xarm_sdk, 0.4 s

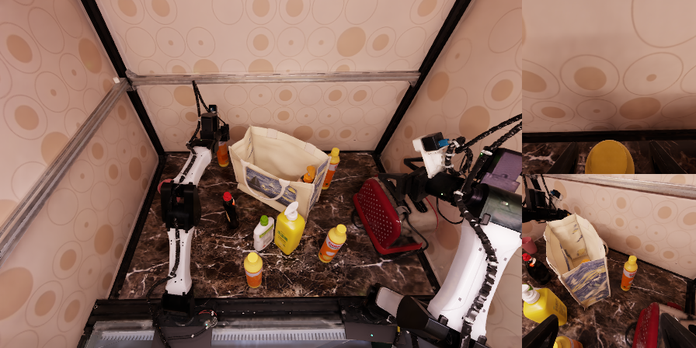R 254 -296 433, 80 45 -41, 49 -87 0, 95. L 674 239 234, 92 -1 -39, -1 -100 0, 66. Camera -129 60 881, 64 -1 -77, -1 -100 0
right.set_servo_cartesian([254.0, -296.0, 433.4, 179.7, -66.0, 29.9])
right.set_gripper_position(850)
left.set_servo_cartesian([674.1, 239.1, 234.1, 179.6, -67.2, -0.1])
left.set_gripper_position(595)

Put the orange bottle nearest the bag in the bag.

right.set_servo_cartesian([253.8, -295.8, 433.5, 179.6, -66.1, 29.9])
left.set_servo_cartesian([675.0, 242.8, 225.7, 179.9, -66.3, 0.0])
left.set_gripper_position(601)
